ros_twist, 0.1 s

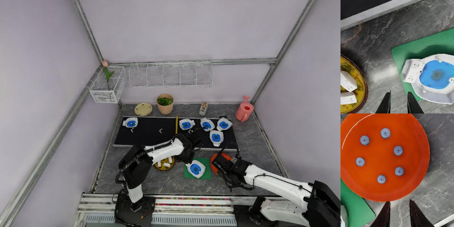R 174 -177 60, 30 -12 -95, -54 -84 -7, 25. L 235 56 75, 10 -6 -99, -30 -95 3, 21. Camera -100 89 894, 64 8 -76, 9 -100 -3

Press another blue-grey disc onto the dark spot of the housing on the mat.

right_twist: {linear: {x: -0.004, y: -0.073, z: -0.006}, angular: {x: 0.22, y: 1.14, z: 0.15}}
right_gripper: {position: 0.025}
left_twist: {linear: {x: -0.074, y: 0.038, z: 0.005}, angular: {x: -0.25, y: -0.73, z: 1.20}}
left_gripper: {position: 0.021}
